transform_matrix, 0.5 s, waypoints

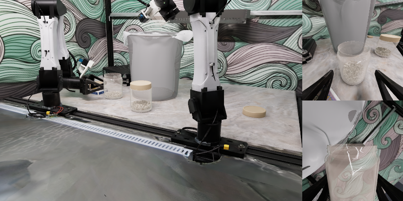R 389 10 377, 92 24 -31, 8 67 74, 85. L 233 247 58, 51 -86 -9, -86 -51 3, 92. Camera -626 -463 324, 84 45 -30, 47 -88 0
right matrix: -0.381 0.079 0.921 0.389 0.707 0.667 0.235 0.010 -0.596 0.741 -0.310 0.377; gripper: 0.085
left matrix: 0.071 -0.859 0.507 0.233 -0.062 -0.511 -0.857 0.247 0.996 0.029 -0.090 0.058; gripper: 0.092

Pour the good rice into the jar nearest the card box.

right matrix: -0.381 0.079 0.921 0.388 0.707 0.667 0.235 0.010 -0.596 0.741 -0.310 0.377; gripper: 0.043
left matrix: 0.059 -0.863 0.501 0.238 -0.063 -0.504 -0.861 0.247 0.996 0.019 -0.084 0.061; gripper: 0.094
